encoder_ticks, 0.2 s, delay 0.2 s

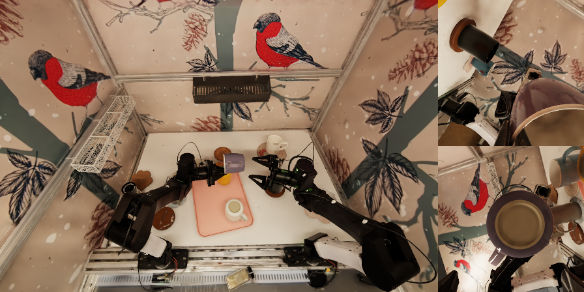R joints 19 66 31 33 -51 103, 271 -74 262, 35 94 -2, -26 7 -96, 93. L joints -22 86 40 33 59 -108, 295 29 206, 15 -98 -15, 52 -5 86, 6. Camera -124 59 873, 65 0 -76, -2 -100 -2
2266,2794,2399,2423,1473,3220,93,1802,3025,2498,2421,2720,823,6

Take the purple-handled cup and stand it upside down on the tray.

2266,2798,2399,2422,1471,3218,93,1802,3018,2497,2417,2712,827,0
